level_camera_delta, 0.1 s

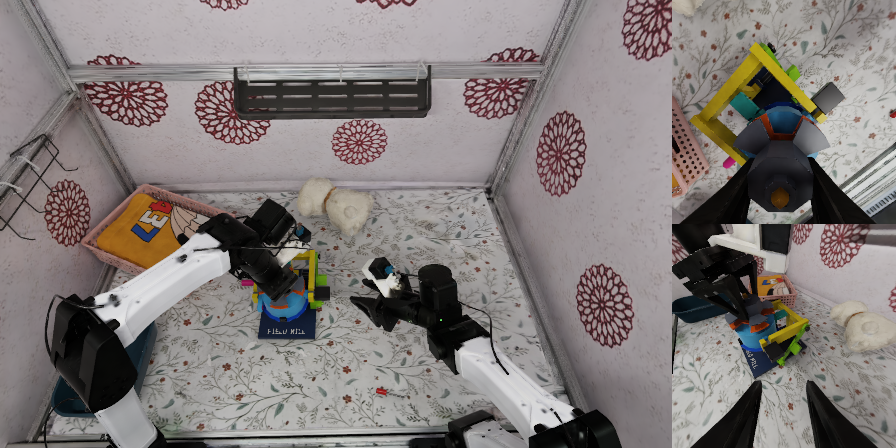R 54 715 417, -77 37 52, 55 -1 83, 44. L -126 719 444, 18 95 25, 71 5 -70, 50. Camera 900, 0 76 65, 100 0 0

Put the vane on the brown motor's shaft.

R500500500500500500501 L500505500500500500489
